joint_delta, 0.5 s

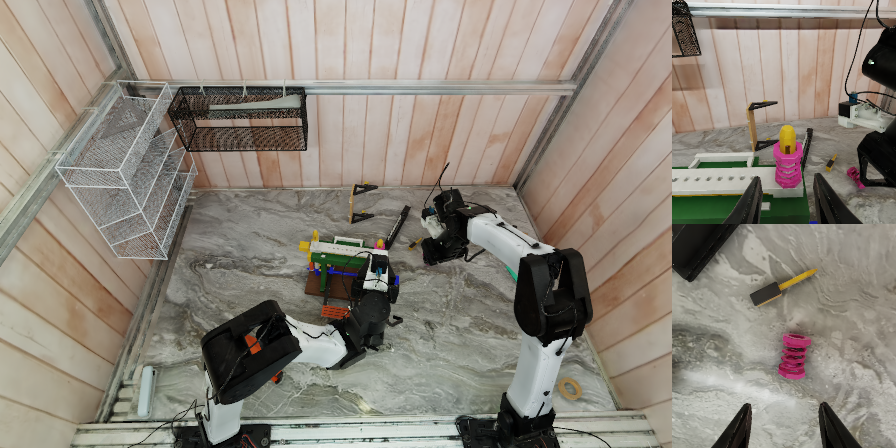R joints 12 113 86 -48 -1 -5, 424 -216 62, 24 8 -97, 28 -96 -1, 48. L joints -62 108 50 58 -51 0, 337 -39 184, 98 -18 0, -18 -98 0, 37. Camera -123 71 887, 63 -2 -78, -2 -100 0

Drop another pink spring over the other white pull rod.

R503526475578527580501 L500500500500500500499
